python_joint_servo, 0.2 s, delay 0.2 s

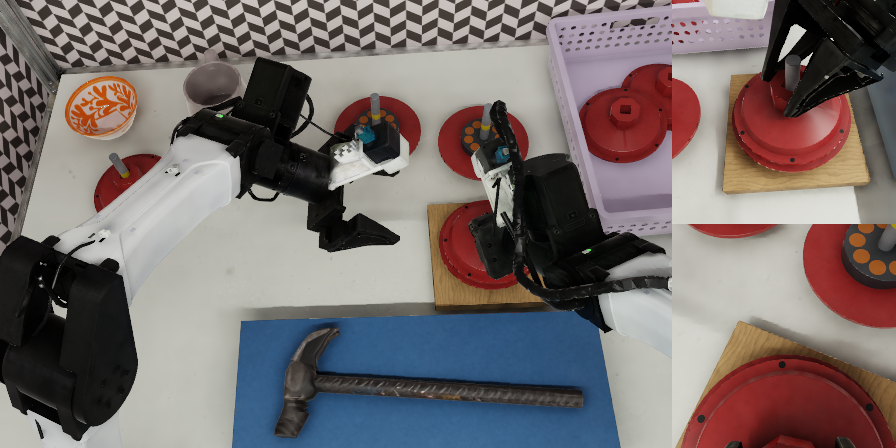R joints 26 97 56 -5 -1 0, 397 -104 89, 60 32 -73, 46 -89 -1, 38. L joints -21 116 92 -40 49 56, 392 22 146, 0 -81 -59, -100 -2 2, 90. Camera -3 -6 847, 46 11 -88, 6 -99 -10
right.servo_j([0.460, 1.691, 0.979, -0.094, -0.016, -0.006])
right.gripper.move(0.038)
left.servo_j([-0.369, 2.026, 1.610, -0.691, 0.851, 0.971])
left.gripper.move(0.090)

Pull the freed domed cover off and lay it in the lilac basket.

right.servo_j([0.458, 1.582, 1.161, -0.353, -0.017, -0.008])
right.gripper.move(0.000)
left.gripper.move(0.091)
